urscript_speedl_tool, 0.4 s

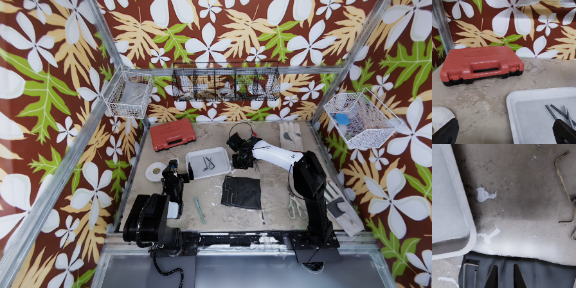R 114 819 476, -5 98 19, 100 6 -2, 13. L -196 767 454, -6 18 98, 100 -3 7, 94. Camera 892, -1 79 61, 100 2 0

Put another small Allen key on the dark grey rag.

speedl(in_tool([0.193, 0.066, 0.049, 0.03, 0.23, -0.26]), a=5) # right
rq_move(220) # right
speedl(in_tool([0.000, 0.000, 0.000, 0.00, 0.00, 0.00]), a=5) # left
rq_move(0) # left
